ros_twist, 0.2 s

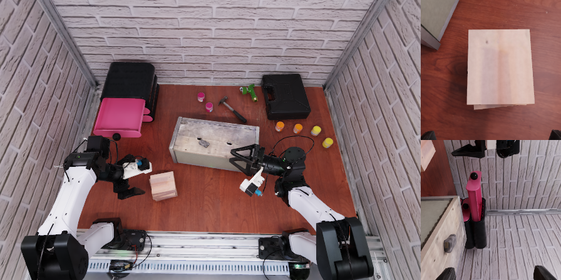R 252 -94 225, 20 98 -1, 2 0 100, 60. L 187 228 128, 14 -55 -82, -97 -26 0, 87. Camera -94 -28 961, 48 2 -88, 6 -100 1

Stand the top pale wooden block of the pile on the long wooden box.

right_twist: {linear: {x: -0.002, y: 0.001, z: 0.000}, angular: {x: 0.00, y: 0.00, z: 0.00}}
right_gripper: {position: 0.060}
left_twist: {linear: {x: 0.003, y: -0.001, z: 0.003}, angular: {x: 0.00, y: 0.00, z: 0.00}}
left_gripper: {position: 0.089}
